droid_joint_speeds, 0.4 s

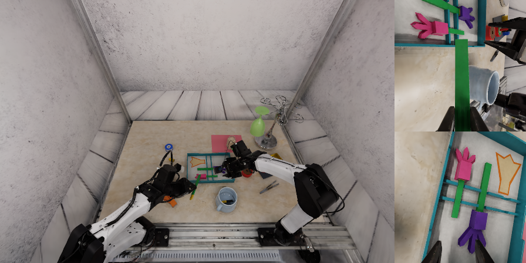R joints 30 94 57 -28 -21 -74, 292 -69 78, 18 50 -85, 92 23 33, 39. L joints -33 54 25 -15 29 -53, 185 95 117, 28 -74 -62, 1 -64 77, 15. Camera -144 76 886, 67 0 -74, 0 -100 0

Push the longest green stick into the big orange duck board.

[-0.09, -0.37, -0.60, 0.75, -0.34, -0.17, 0.60, 0.12, 0.35, -0.11, 0.96, 0.44, -0.78, 1.00]
